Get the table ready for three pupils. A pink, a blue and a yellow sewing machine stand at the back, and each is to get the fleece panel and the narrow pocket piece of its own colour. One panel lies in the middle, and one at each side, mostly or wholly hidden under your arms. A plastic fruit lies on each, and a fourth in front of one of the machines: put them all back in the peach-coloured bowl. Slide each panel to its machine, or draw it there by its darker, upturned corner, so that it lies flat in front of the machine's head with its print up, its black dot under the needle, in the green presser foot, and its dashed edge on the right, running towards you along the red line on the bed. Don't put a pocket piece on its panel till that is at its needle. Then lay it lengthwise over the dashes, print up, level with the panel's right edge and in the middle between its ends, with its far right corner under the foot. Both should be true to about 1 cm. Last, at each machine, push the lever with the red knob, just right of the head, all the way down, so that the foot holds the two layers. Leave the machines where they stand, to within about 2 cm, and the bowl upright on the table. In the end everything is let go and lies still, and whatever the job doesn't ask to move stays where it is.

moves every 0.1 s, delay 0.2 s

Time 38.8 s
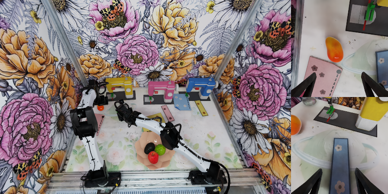C551 R458726397470564571590496542067 L411713406491596527597503523093

R498490503 L489494510
R498491502 L490495510
R499492501 L491495509
R500494500 L494495506
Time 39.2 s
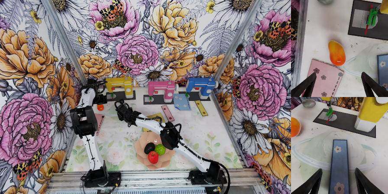C551 R458725398469562572591497542067 L409713408491596527597502524093

R500494499 L496495505
R499495499 L497494504
R499494499 L496494504
R499494499 L496494505
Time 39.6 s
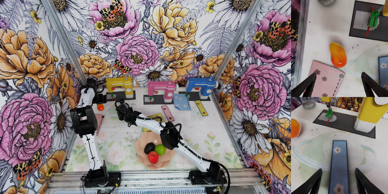C551 R458725398469562572591497542067 L408713409491596527597502524093

R499494499 L496495504
R499496499 L498497502
hold
R500504499
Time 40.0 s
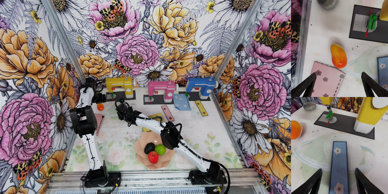C551 R458723398468561572591498542067 L407711410492595529597502524093

R500505499
R500505499
R501504499
R501504499
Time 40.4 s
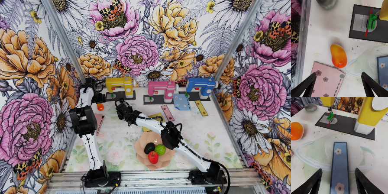C551 R458722398468561572591498542067 L407711410492596529597501523093

R501504499
hold
hold
hold
R499509502 L499505503501494499500
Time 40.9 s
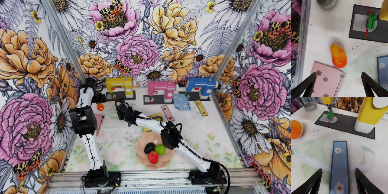C551 R458723398468562572591498542067 L407711410492595529597501523093

R498517503500501500500 L498510505501488497500
R498525504 L498521509502485496500
R498534506 L497531511502483495500
R498540506 L497537511502487497500
R499546505 L498543508501491498500
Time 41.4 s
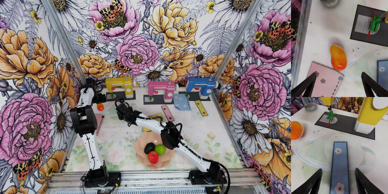C551 R458723399467561572591499542067 L407715412492595529595498533093

R500539504 L498543506500495499500
R499528503 L498539506501497499500
R498518503 L499525505502498500495
R497514503 L499514503502498500495
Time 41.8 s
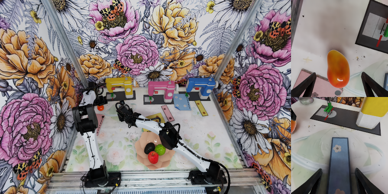C551 R458731399469562572591497542067 L406727414492596528592496538093

R498515502 L499506501501498500490
R498516502 L500505500501498500490
R500518501500501499495 L500506498500498500490
R501515500499501499495 L500506498500498500490
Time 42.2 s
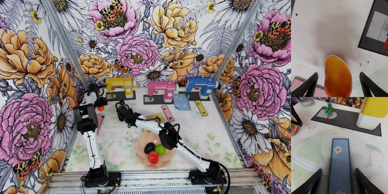C551 R457731400468561573591499542067 L406730415492595529592496538081

R502508500499501499490 L501505497499499500490
R502505499499501499490 L501503498499499500490
R502505499499501499490 L501501499500500500490
R502506498499500498490 L501501499500500500490
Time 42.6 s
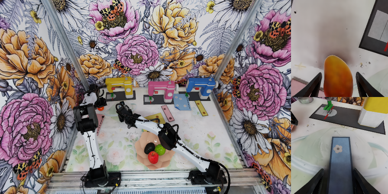C551 R457733400468561573591499541055 L406731415492595529592496539067

R502506498499500498490 L500501499500500500490
R502505498499500499490 L500499500500500500490
R502496498499500499495 L500498501500500500490
R502487497499500499495 L500498501500500500490
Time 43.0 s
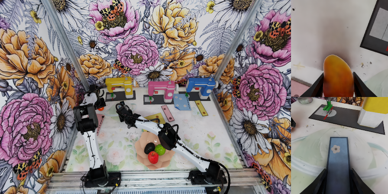C551 R457733400468560573591499541049 L406732414492595529592496540053

R504476496499500499495 L500498500500500500490
R506468495499500499505 L500498500500500500490
R506464494 L500498500500500500495
R506459494 L500498501500500500495
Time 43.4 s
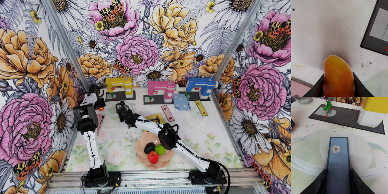C551 R457733400469561573591498541049 L406732414492595529592496540050

R505455495 L500498500500500500495
R503452496 L500498501500500500505
R501450497503500503500 L500498501
R499450499503500504500 L500498501
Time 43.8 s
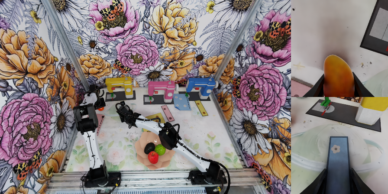C551 R460732398472565571591495541049 L406732414492595529592496540050

R499452499503500505500 L499498501
R498451499504500505500
R498446500505500506500
R498447499504499506500
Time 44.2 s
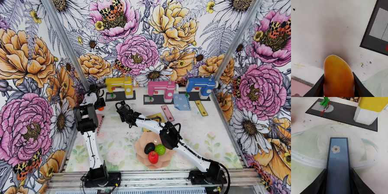C551 R461731398473566570591495541049 L406731414492596528592496540050

R498452499504499505500
R497457500504500505500
R497462500504500504500
R497463500503499504500
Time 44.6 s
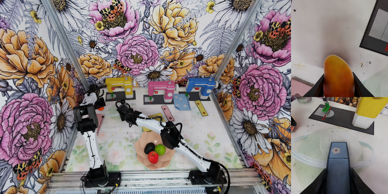C551 R461727398472565571591495541049 L406731414492595529592496540050

R497462500504499505500
R497462501504500505500
R496466501504500505500
R496478502503500504500
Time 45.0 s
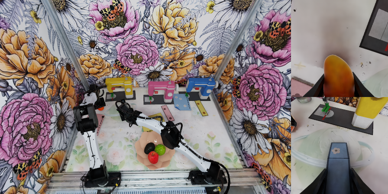C551 R461723397471565571591496541049 L406731414492595529592496540050

R498493501
R499502501
R499503501
R499503501
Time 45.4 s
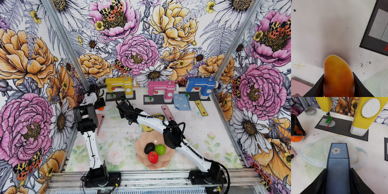C551 R461716398469562572591498541049 L406731414492595529592496540050

R499503501
R499504501
R500504501
R500504501
R500504500
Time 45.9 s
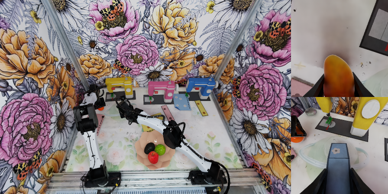C551 R460716398469561573591498541049 L406731414492595529592496540050

R500504500
R500504500
R510500501 L500490502503500501500
R520496501500502499500 L500479504505500501500
R533494499499503499500 L500466505507500502500
R540479502500504501500 L499452505509500502500
R543468507502504504500 L508445499508502502500
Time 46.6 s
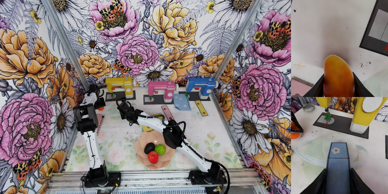C551 R465722396472565571591495540049 L406731414492595529592496540050

R541465509503504506500 L516441493506503502500
R542474507502504505500 L527450484503505501500
R542486503501503503500 L537463477500507501500
R539494500499502502500 L538477471497507501500
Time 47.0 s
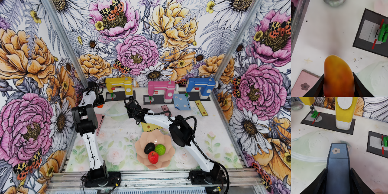C551 R479715399476564573594497534049 L408718414491593535592495538050

R540496499499501502500 L538486467496507501500
R540494499499501502500 L536489467496506501500
R539492499499501502500 L534488468496505501500
R538490500500501503500 L534486470497505501500
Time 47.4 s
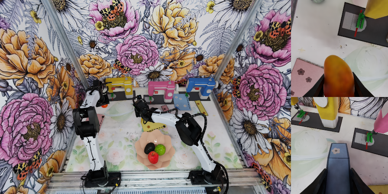C551 R494717399480566573595496529049 L421714407494595532595496530050

R538491499500501502500 L533487470498505500500
R540494498500501502500 L533489467497505500500
R540495498500501502500 L533490467497505500500
R541495498500501502500 L535490468497505500500
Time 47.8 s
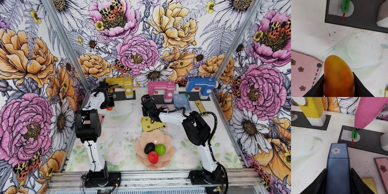C551 R507716400483566574597497525049 L433712400497596529597496522050

R540495498500501501500 L535491467497505500500
R540495498501501501500 L534491467497505501500
R539495497 L532492466497505501500
R540497496500500501500 L532492466497504501500
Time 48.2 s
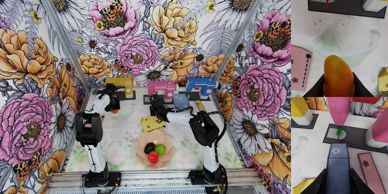C551 R521716401487566574598497520049 L445711393500596527599496515050

R540497497500500501500 L531493466496504500500
R539497497500501502500 L531493466496504500500
R539498496500500502500 L530494465496504500500
R539498496500500501500 L530495464496504500500
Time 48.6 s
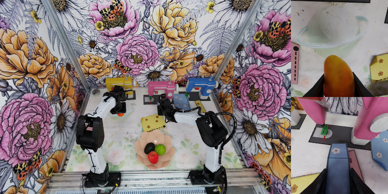C551 R535716402491565575599496515049 L457709386502597525600496507050

R539498495500500501500 L530494464496504500500
R538498496501500501500 L530494465496504500500
R538499495501500501500 L530495465496504500500
R538500496 L529496464496504500500
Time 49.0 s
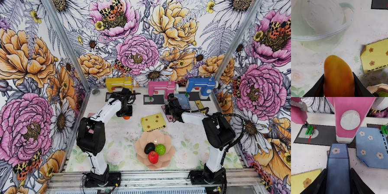C551 R550716402494565576599496510049 L469707378505597522600495500050

R537500498500499501500 L528496464496504500500
R537499500501499501500 L528495464496504500500
R536499500501499501500 L528495465496504500500
R535499501501499502500 L528495465496505500500
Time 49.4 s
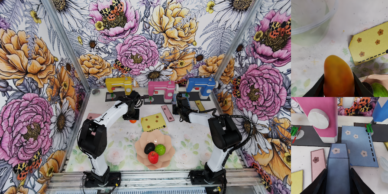C551 R564716404498565576600496506049 L482707371507598519600495492050

R535499502501499502500 L528494466496505499500
R534499504502499502500 L528492467497504499500
R533500505502499501500 L529491469497504498500
R530507508502498501500 L531490470497504498500
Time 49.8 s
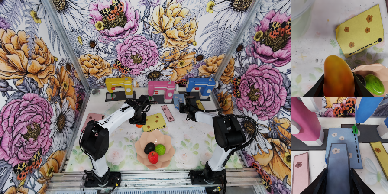C551 R578715407502563577600497501049 L492707362508599515599494485050

R527515511501498501500 L532491471497504497500
R515526516500497501500 L532496471497504498500
R505535520499496501500 L531501471496504499500
R497530521500495502500 L530510472495504500500
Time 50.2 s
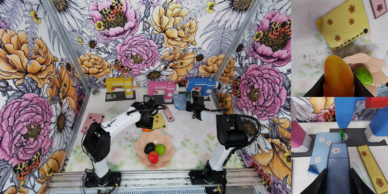C551 R590717410505561579600496496049 L504704354512598514597491478050

R495523519501495502500 L529515474495504500500
R494512512502496502500 L526524477495504500500
R495505507502496501500 L525528480497503499500
R495503503501497501500 L517534487498502499500
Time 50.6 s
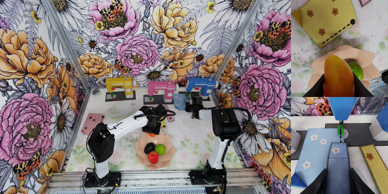C551 R590726416504562578600497498049 L515708346513599510595490471050

R495504501500497501500 L508541490
R496506500499497501500 L500541494
R496507500499497501500 L499537496
R496508506499497501500 L500523497
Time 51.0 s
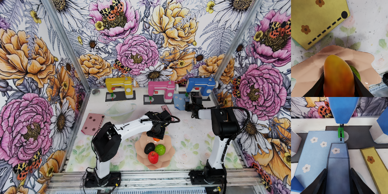C551 R590725417503561579600497498049 L519717344514599509595489469050

R497507513 L500514496
R499505519 L498510495498499500514
R500503520 L496510494498499501514
R501506517 L495509494498499502510
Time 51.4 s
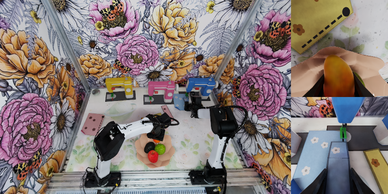C551 R589726421501560580600497500049 L520720344516598510594488469054

R501510515497500501500 L493509493497500503500
R502515508496500501500 L494497493497500503500
R502519503495500500500 L495484494
R502517497495500500500 L496470496
